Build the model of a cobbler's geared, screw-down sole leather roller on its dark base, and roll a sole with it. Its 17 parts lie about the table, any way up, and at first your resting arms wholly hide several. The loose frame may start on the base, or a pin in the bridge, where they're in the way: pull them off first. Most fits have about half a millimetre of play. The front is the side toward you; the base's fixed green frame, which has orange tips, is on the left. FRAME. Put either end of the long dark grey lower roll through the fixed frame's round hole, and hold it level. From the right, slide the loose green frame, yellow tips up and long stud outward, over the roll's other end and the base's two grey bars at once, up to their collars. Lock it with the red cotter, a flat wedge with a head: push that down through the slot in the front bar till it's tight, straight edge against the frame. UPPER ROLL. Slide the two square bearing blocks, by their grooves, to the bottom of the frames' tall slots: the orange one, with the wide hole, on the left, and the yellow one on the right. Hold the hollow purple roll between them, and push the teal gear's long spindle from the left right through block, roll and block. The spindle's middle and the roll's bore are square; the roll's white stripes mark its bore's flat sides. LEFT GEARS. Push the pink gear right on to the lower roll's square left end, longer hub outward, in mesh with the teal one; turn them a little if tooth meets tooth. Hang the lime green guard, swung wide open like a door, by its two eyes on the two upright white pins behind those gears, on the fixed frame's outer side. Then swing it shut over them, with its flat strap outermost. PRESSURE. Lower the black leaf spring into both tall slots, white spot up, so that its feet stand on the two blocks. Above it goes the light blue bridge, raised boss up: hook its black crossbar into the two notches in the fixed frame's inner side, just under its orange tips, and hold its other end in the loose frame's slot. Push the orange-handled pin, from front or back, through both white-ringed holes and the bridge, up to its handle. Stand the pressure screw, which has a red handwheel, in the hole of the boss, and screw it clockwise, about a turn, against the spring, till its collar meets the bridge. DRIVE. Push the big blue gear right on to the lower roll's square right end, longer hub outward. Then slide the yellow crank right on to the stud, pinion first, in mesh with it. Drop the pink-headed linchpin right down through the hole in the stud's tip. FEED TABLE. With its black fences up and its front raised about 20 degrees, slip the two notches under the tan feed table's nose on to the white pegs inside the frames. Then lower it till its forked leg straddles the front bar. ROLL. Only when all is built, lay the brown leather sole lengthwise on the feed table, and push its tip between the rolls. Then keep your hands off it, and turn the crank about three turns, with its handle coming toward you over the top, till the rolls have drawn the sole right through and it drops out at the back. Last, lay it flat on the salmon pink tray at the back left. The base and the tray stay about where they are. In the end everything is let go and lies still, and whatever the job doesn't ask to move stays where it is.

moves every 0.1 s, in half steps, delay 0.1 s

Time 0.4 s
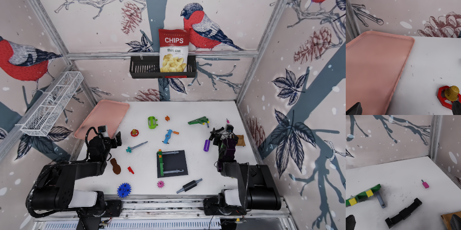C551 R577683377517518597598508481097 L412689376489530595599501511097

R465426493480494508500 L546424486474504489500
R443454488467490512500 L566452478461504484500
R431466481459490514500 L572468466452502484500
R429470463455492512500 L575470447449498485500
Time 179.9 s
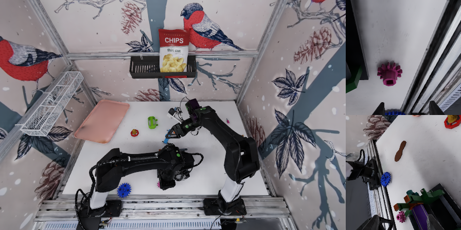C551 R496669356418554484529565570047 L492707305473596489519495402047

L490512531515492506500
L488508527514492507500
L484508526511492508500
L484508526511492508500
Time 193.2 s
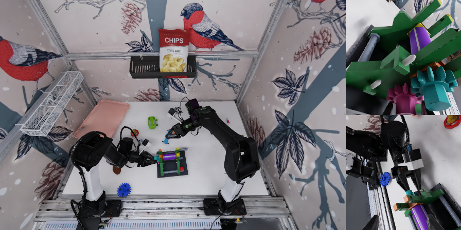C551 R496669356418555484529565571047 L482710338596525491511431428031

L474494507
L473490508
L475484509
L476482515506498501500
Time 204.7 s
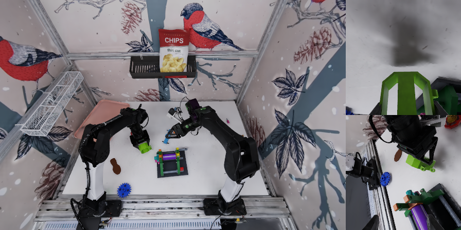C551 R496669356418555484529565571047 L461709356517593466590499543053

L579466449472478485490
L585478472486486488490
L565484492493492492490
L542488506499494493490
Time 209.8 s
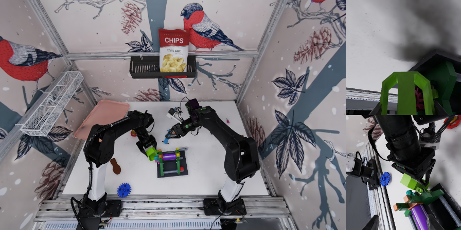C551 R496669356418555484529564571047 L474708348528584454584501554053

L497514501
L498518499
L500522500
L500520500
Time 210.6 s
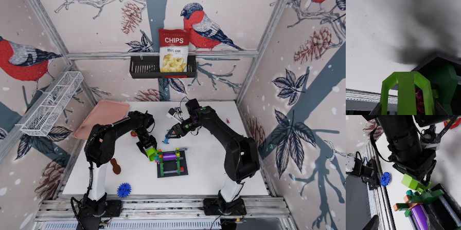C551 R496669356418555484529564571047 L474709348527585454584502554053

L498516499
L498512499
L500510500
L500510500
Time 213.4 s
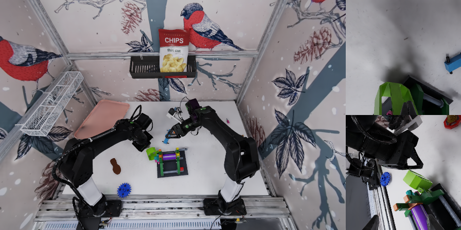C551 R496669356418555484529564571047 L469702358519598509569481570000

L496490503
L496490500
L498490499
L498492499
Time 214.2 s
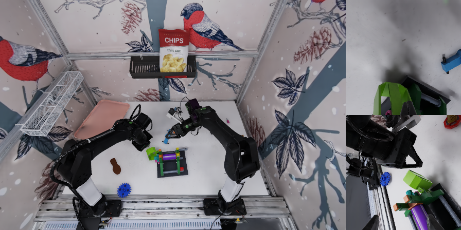C551 R496669356418555484529564571047 L468700358519598511569479570000

hold
hold
L505500482
L509498462
L509498448
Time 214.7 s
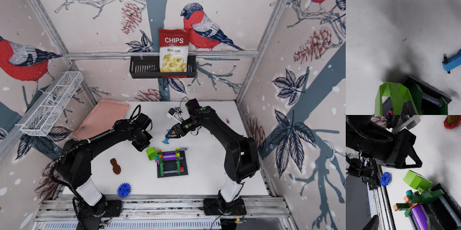C551 R496669356418555484529564571047 L468701357519598511569479569000

L507496447
L508498455
L509500457498494499500
L519500460498494499500
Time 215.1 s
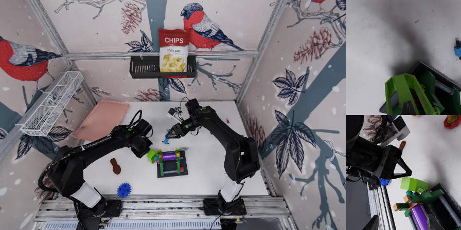C551 R496669356418555484529564571047 L469700348519598510571479567000

L520502466498494499500
L516502474500492500500
L515502481500492500500
L514500487501492498500
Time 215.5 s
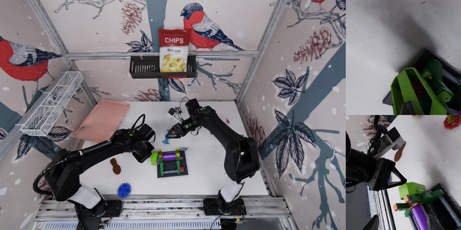C551 R496669356418555484529564571047 L472700342519598510571480567000

L515500488501494498500
L515500490500494500500
L514500491500494500500
L514500496500494500500
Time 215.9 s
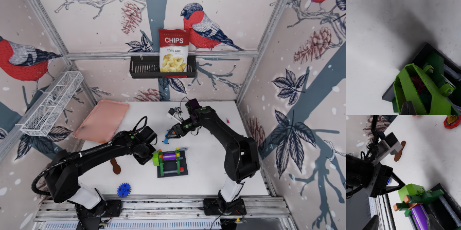C551 R496669356418555484529564571047 L475700339519598510571479567000

L515500501498494499500
L513500505
L511500506
L511500506
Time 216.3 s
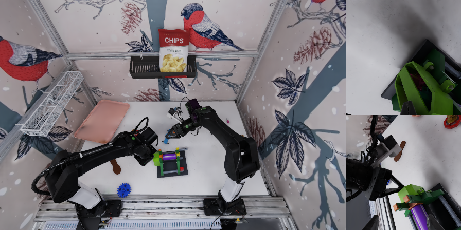C551 R496669356418555484529564571047 L475700339519598510570479568000

L511500506
L511500506
L511500506
L511500506
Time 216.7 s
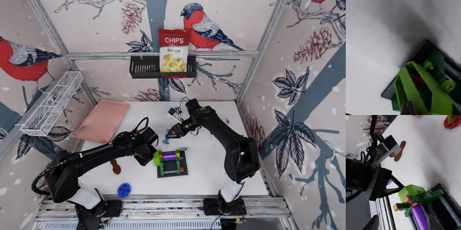C551 R496669356418555484529564571047 L475700339519598510570479568000

L511500506
L511500506
L512498504
L512498504
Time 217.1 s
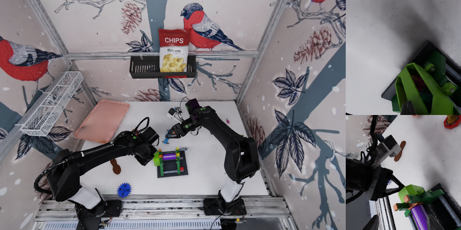C551 R496669356418555484529564571047 L475700339517598510569481570000

L512498504
L512498504
R509512514510498489500 L509498505
R520524526522498480500 L509498505
R540540548539492464500 L509498505
R558554567550488452500 L509498505
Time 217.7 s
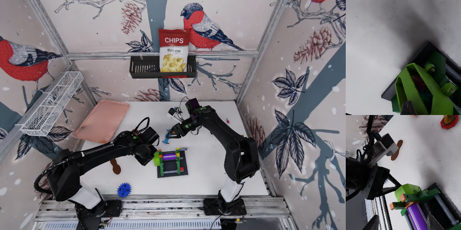C551 R497670357420559486531559575047 L475700339517598510569481570000

R579564578557480440500 L509498505
R593570576559474432500 L509498505
R607572572555466425500 L509498505
R615572570551462421500 L509498505
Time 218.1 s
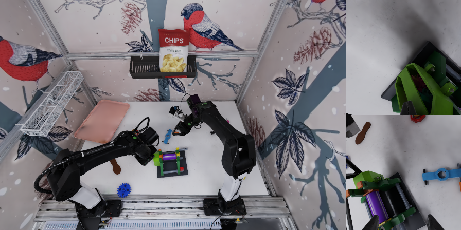C551 R507676368438578500535528590047 L475700339517598510569481570000

R623574567544458417500 L509498505
R628574566539456414500 L509498505
R633576561531452412500 L486486501501500498500
R636574559525450409500 L463474496500498500500
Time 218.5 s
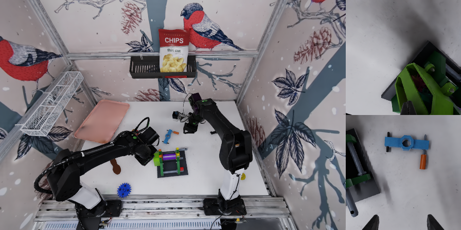C551 R522687378469594511521496598047 L475700339517598510569481570000

R638574555518448410500 L477442497502506492500
R639572553512446409500 L491410495504514484500
R639570546506446408500 L527396483506526476500
R640572535497446408500 L554400467505534473500
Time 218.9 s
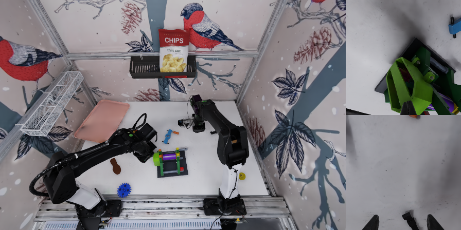C551 R540697386504598518492483598047 L478692341526596513569472567000

R631568526491452414500 L555422452501536478500
R623564524488458419500 L553436447497534480500
R597562522491470441500 L534452452496526486500
R572562518492480460500 L521462461497522489500
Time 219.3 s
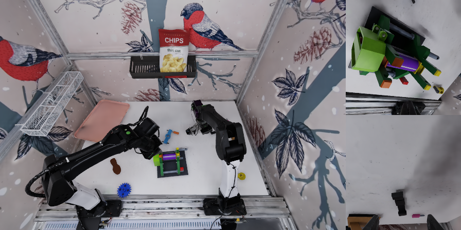C551 R557707389534592520466492594047 L491678338544589512573457554000

R548544512495488475500 L501482469496514498500
R530528507496494482500 L489494478496508503500
R520516501496496486500 L481498485497504505500
R515514497495498488500 L479500489497502505500
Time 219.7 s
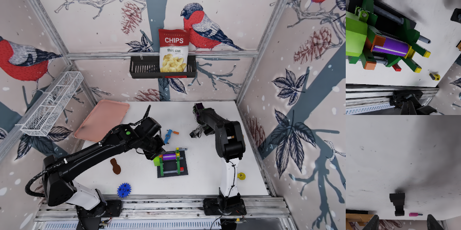C551 R563712392542588522460496592047 L496674335549587509574453549000

R515514492495498488500 L477500488497502505500
R515516492494500490500 L476502490497502505500
R514514491494500490500 L477502488497502505500
R509512491495500493500 L481500490
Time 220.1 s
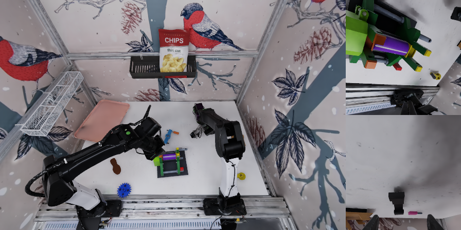C551 R564713392544587522459497591047 L495674335549587508574454548000

R506504494 L484500492
R503500495 L488502496
L494506499
L497508501
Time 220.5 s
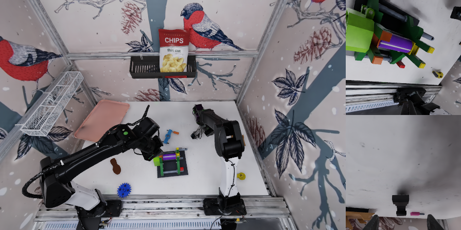C551 R565714391546586521459500591047 L493673333548587507575455548000

L499508502
L499508502
L499506502
hold
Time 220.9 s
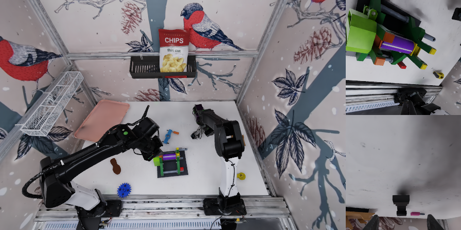C551 R565714391546586521459500591047 L493674333547588507575455548000

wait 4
R505512503
R511524506
R514528507
R513528514
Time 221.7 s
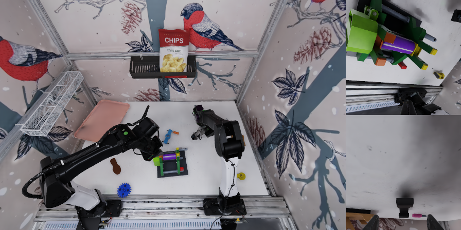C551 R566716390547586520459501591047 L493674333547588507575455548000

R512528515
R507526517
R508526515
R506522514
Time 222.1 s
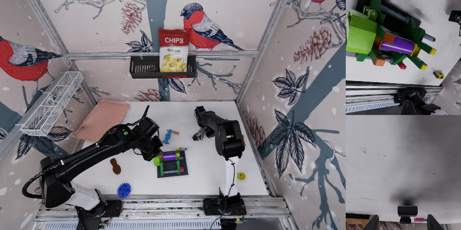C551 R568719391547586520459501591047 L493674334548588507575455548000

R506522514
R506524514
R503520511
R502518510
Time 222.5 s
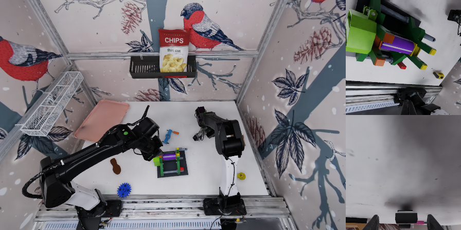C551 R569721392547586520459501591047 L493674334548588507575455548000

R500512509
R499510511
R500510509
R498510508
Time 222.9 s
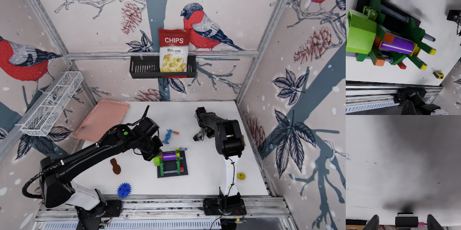C551 R570721392547586520459501591047 L493674334548588507575455548000

R499508506501502503490
R497506505501502503490
R497502505501500503494
R499496506
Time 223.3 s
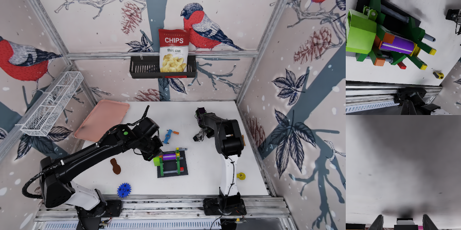C551 R570723392547586520459501591038 L493674334548588507575455548000

R499494506
R500494504
R500494504502500501489
R498494504502500501489
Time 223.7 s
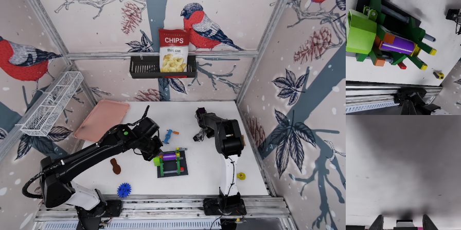C551 R570723392546587520459501591035 L493674334548588507575455548000

R500494504502500501494
R500494504
R500494504
R499494502
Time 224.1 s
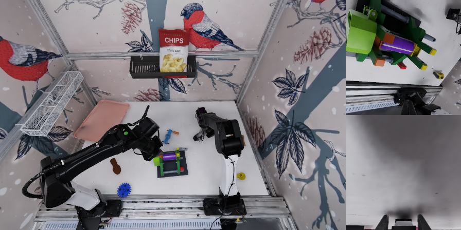C551 R569723393546587520459500591027 L493674334548588507575455548000

R500498500500500500473
R501498498500500500473
R499498497500500500480
R499498497500500500480
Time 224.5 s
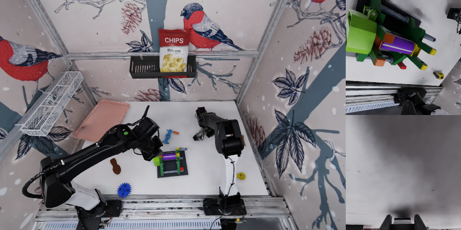C551 R569723393546587520459500591021 L493674334548588507575455548000

R499498497500500500480
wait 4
R499468497
R499438497
R479422498515512519490
R458410503531522539490
R440418498542530558490 L494494506504512497514
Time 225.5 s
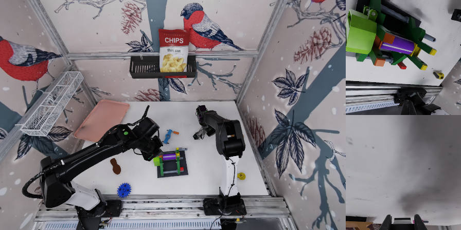C551 R568717393543588521461497592021 L493674334548588507575455548000

R429434492543536568490 L490490511507526495507
R421448490540536578490 L486482518517546489507
R414448495542536583490 L489478517523562483500
R407438501539534589490 L495472513532574478508
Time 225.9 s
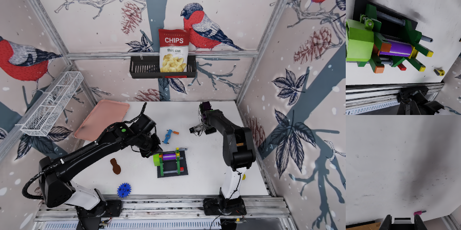C551 R559705390520592534480470593021 L491673337551586505578451539008

R401426504539532593490 L499470511539582473506
R392416508537528597490 L503466508546586468510
R385414507534524599490 L503462511551584464507
R377408505527518603490 L503460511557582460509
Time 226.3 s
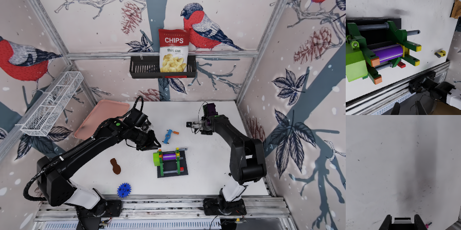C551 R547695387489587548511453587021 L488670340561579499579439503019

R371400504524512605490 L503458511561578458506
R362390495517502609490 L499456511566574456510
R362382488513496609490 L496454512571570456507
R362374475507486608490 L493450512573566455509
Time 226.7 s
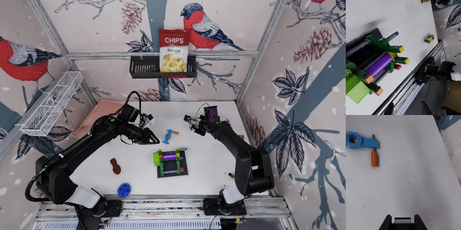C551 R531683385457570557539457582021 L486665344573568496562431462031

R363368464500478606490 L492448511576562454506
R368366446493468603490 L488446510579558453500
R374364431489460598490 L485444508583552451500
R386366408482450590490 L483444507584548452500
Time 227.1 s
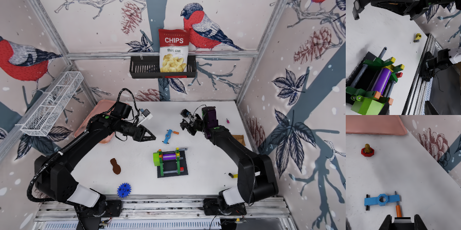C551 R513669379426544551548481586021 L483660347584554497535441428037

R397368391478442584490 L483444507586544453500
R417380384479438570490 L496446503581538457500
R435394380478438559490 L508452497572532461500
R455414393482444543490 L525466491551524473500
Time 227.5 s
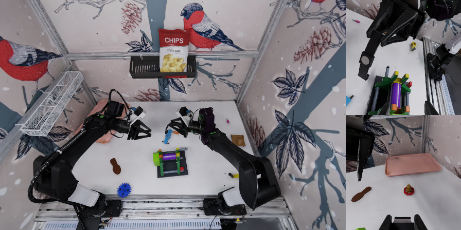C551 R498654365405517527529508595021 L479655350592539498512466407037

R470432407487452534490 L533468488534516479500
R484450437493468521490 L527466487524512485500
R492466460500480513490 L519466485515510488500
R494474477504488509490 L509464487510506489500
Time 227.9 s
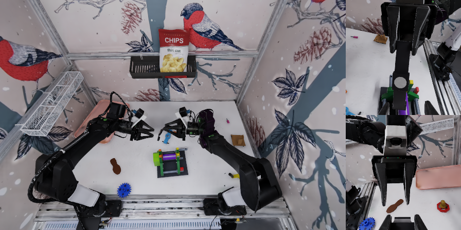C551 R494647354400504507507520598021 L482656350594533498505480402037

R498480483505492507490 L507468486507506490500
R496484486506494506490 L506470485506506492500
R497486489506496506490 L504472484506506492500
R497488492504498505490 L503474486506504494500
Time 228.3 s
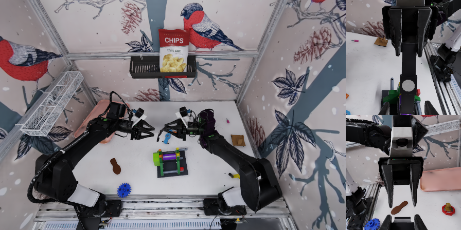C551 R493645353400502504504520598021 L483654350595531498504482402037

R498492495 L504482488503504495500
R499494497 L503492495
hold
L499506502
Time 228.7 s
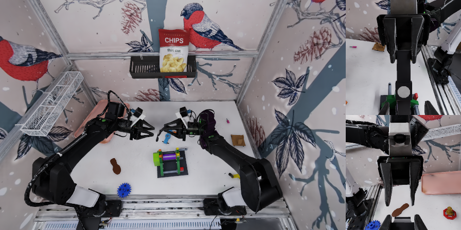C551 R493643352400500503503519598021 L483651348596528497501484401037

L501506503
L501506503
L499506502
L499506502
L501506503
L499506502
L499506502
L499506502
L501504503
L501504503
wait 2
